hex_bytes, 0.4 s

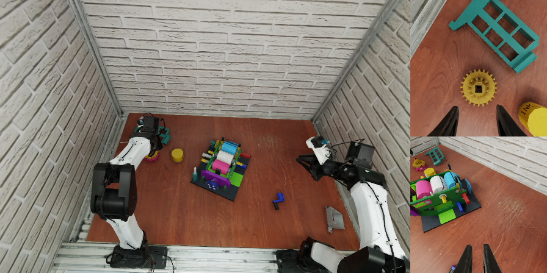R 385 654 408, -53 54 65, 78 0 63, 15. L -230 788 545, -24 84 48, 90 1 43, 44. Camera 905, 3 79 61, 100 -4 0

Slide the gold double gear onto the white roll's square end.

800800800800800800D757F980180E80580080686A
